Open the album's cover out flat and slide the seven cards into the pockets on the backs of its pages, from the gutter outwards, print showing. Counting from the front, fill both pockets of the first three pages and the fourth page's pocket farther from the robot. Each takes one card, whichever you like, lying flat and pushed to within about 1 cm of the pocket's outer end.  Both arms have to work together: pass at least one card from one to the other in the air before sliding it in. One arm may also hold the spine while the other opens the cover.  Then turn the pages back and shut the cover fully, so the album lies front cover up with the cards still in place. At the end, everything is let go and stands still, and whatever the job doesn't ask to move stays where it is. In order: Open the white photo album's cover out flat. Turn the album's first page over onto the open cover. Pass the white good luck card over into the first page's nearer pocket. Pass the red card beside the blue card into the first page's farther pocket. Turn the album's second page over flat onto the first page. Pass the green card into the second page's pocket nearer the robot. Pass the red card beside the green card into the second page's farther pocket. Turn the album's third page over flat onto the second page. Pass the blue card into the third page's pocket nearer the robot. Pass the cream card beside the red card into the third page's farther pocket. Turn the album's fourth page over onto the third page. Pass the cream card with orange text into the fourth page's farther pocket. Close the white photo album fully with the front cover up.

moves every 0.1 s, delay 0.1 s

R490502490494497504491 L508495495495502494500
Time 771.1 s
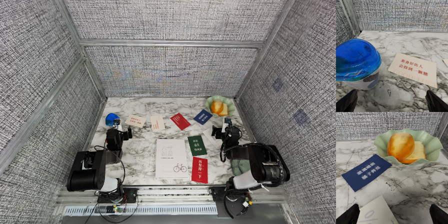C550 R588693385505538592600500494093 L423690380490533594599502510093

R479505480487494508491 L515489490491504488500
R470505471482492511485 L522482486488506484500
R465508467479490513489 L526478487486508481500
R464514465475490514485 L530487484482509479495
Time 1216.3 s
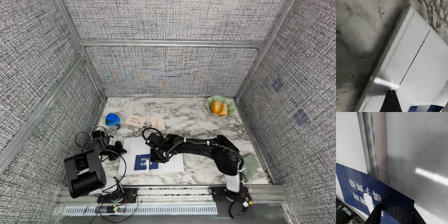C550 R479701328466594499594534502035 L433707344549582530568443546000

R473496496499499508500 L498504498500501503500
R474496496499499508500 L498504498500501503500
R476496496499499508500 L498505498500501503500
R480495497499499508500 L497505498500501503500
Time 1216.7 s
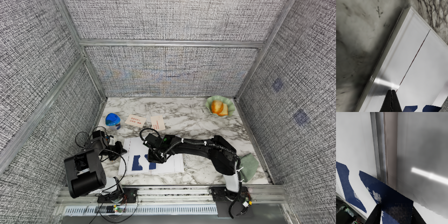C550 R476701327465594499594535502035 L434707344549582530567442546000

R482495497499499507500 L497504498500501503500
R482495497499498507500 L498504498500501503500
R482495497499498507500 L498504498500501503500
R484494498499498507500 L498504498500501503500
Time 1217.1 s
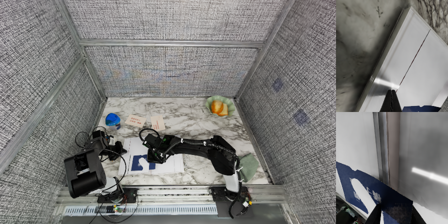C550 R475701327465594499593535502035 L434707344549582530567442546000

R487494498499499506500 L498505498500501503500
R490493500500499505500 L498504498500501503500
R492493500501500504500 L498504498500501503500
R494493501501500504500 L497505498500501503500
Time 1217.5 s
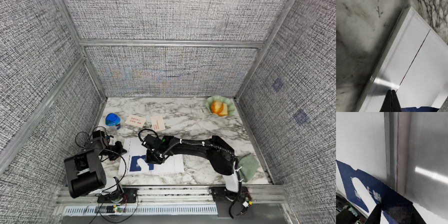C550 R473702326462592497592538503035 L434707344549582530567442546000

R495493502501500503500 L498505498500501503500
R497494503 L498504498500501503500
R499495502 L498504498500501503500
R499495502 L498504498500501503500
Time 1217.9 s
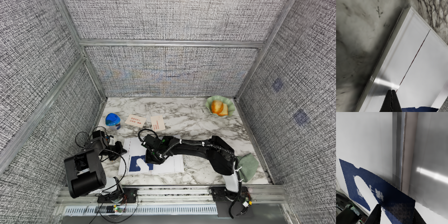C550 R472702326461592497592539503035 L434707344549582530567442546000

R499495502 L497504498500501503500
R500496502 L498505498500501503500
R500496502 L498504498500501503500
R500496502 L498504498500501503500
R500496502 L497504498500501503500
R500496501 L497504498500501503500
R500497500 L498505498500501503500
R500497500 L498505498500501503500
R500497500 L497504498500501503500
R500497500 L498504498500501503500
R500497500 L498504498500501503500
L498505498500501503500
L497504498500501503500
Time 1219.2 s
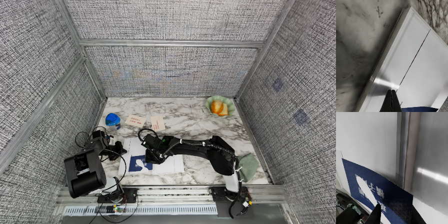C550 R471701326460591498591540503035 L434707344549582530567442546000

L498504498500501503500
L498505498500501503500
L498504498500501503500
R499499501 L498504498500501503500
R498496502500502500500 L498504498500501503500
R497495502 L498505498500501503500
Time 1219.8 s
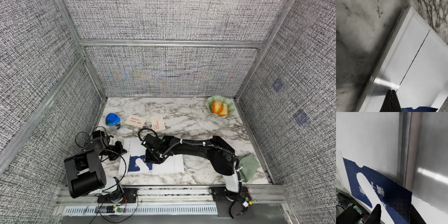C550 R471699326459591498591541503035 L434707344549582530567442546000

R498495500 L498505498500501503500
R499497499 L498505498500501503500
R500499499 L498504498500501503500
R500503499499500497500 L497504498500501503500
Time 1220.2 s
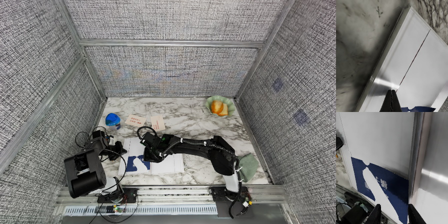C550 R469696327457590499590543502035 L434707344549582530567442546000

R500506498499500496500 L498504498500501503500
R499509498499500496500 L498504498500501503500
R499512498498500496500 L498504498500501503500
R498517497498500495500 L497505498500501503500
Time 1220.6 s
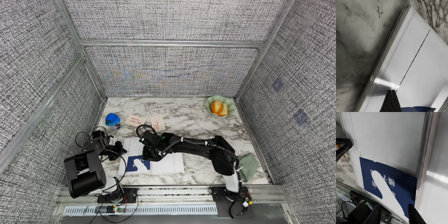C550 R467693328455589500589545503035 L434707344549582530567442546000

R497519496498500494500 L498505498500501503500
R497522496498500494500 L498504498500501503500
R498523495498500494500 L498504498500501503500
R500523495498500494500 L497505498500501503500
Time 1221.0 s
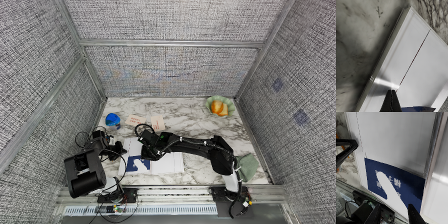C550 R465692328455589500589545503035 L434707344549582530567442546000

R501521496498500494500 L497504498500501503500
R502521496498500494500 L498504498500501503500
R503521496498500494500 L498504498500501503500
R503521496498500494500 L498504498500501503500
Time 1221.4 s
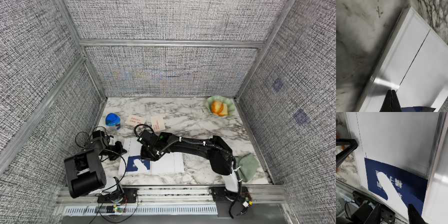C550 R465693328455589500589545502035 L434707344549582530567442546000

R503521496498500494500 L498505498500501503500
R503518496499500495500 L497505498500501503500
R503511497499500497500 L497504498500501503500
R502504500 L498504498500501503500
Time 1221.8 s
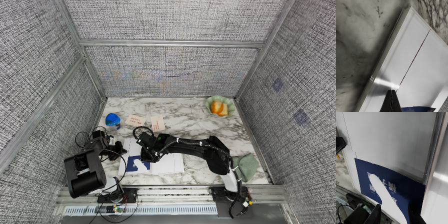C550 R465697327459591498591541502035 L434707344549582530567442546000

R502502501 L498504498500501503500
R501502501 L497504498500501503500
R502502501 L497504498500501503500
R501502501 L498504498500501503500
R501502501 L498504498500501503500
R501502501 L498505498500501503500
R501501500 L497504498500501503500
L498504498500501503500
L498505498500501503500
L498504498500501503500
L498504498500501503500
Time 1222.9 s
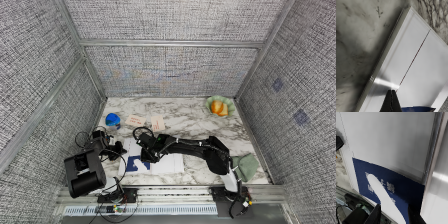C550 R465698326459591498591541502035 L434707344549582530567442546000

L498505498500501503500
R505499501501500495500 L498505498500501503500
R510499501501500490500 L498504498500501503500
R516498501501500485500 L497504498500501503500
R519499500500500483500 L498504498500501503500
R518499498500499486500 L498505498500501503500
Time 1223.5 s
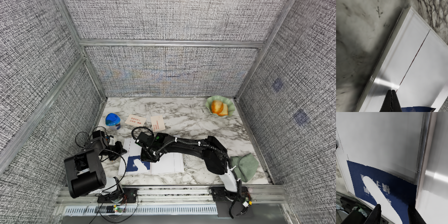C550 R467698327466594499594534501035 L434707344549582530567442546000

R518500497500499487500 L498505498500501503500
R517501496500498488500 L497504498500501503500
R514500497500498490500 L498504498500501503500
R511500497501498490500 L498504498500501503500
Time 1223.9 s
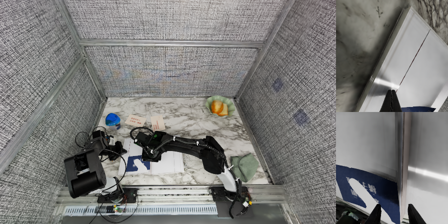C550 R472698328478597499597522500035 L434707344549582530567442546000

R510501497501498489500 L497505498500501503500
R507502497501497492500 L498504498500501503500
R506503496500497494500 L498504498500501503500
R506502496500497496500 L498505498500501503500
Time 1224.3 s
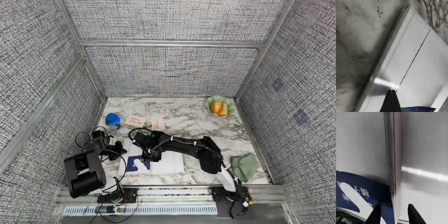C550 R473699328485599499599515500035 L434707344549582530567442546000

R504502497500497498500 L498504498500501503500
R502502497500497498500 L497504498500501503500
R503502497500498498500 L497504498500501503500
R503501497 L498505498500501503500
R503501497 L498504498500501503500
R503501497500498498500 L498504498500501503500
R502501497 L498505498500501503500
R501501497 L497504498500501503500
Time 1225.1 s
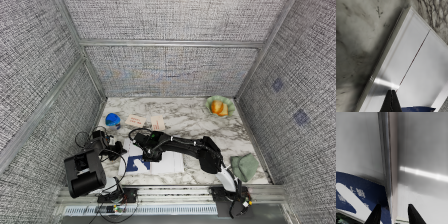C550 R474700328486599499599514500035 L434707344549582530567442546000

R501501498 L497504498500501503500
L497505498500501503500
L498505498500501503500
L498504498500501503500
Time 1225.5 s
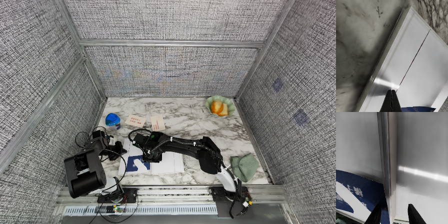C550 R475700327488599499599512502035 L434707344549582530567442546000

L498504498500501503500
L497505498500501503500
R499501501 L497504498500501503500
R498502501 L498504498500501503500
R500505501 L498504498500501503500
R502507500500500499500 L497504498500501503500
R504508500 L497504498500501503500
R506509499499500497500 L498505498500501503500
R506510499 L498504498500501503500
R506509499499500497500 L498504498500501503500
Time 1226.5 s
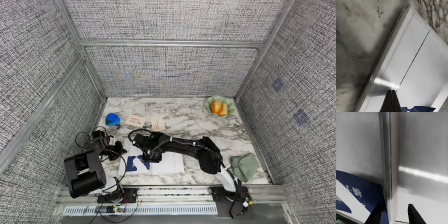C550 R474701327487599499599513502035 L434707344549582530567442546000

R504509499 L498505498500501503500
R502509499 L498504498500501503500
R500510499499500498500 L497504498500501503500
R498510499 L497504498500501503500
R497510498 L498504498500501503500
R496510498 L498504498500501503500
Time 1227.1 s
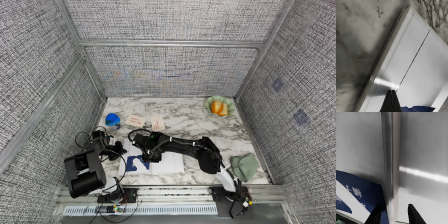C550 R474701327487599499599513502035 L434707344549582530567442546000

R496510498 L498505498500501503500
R498510498 L497505498500501503500
R500510497499501497500 L498504498500501503500
R502509497499501497500 L498504498500501503500
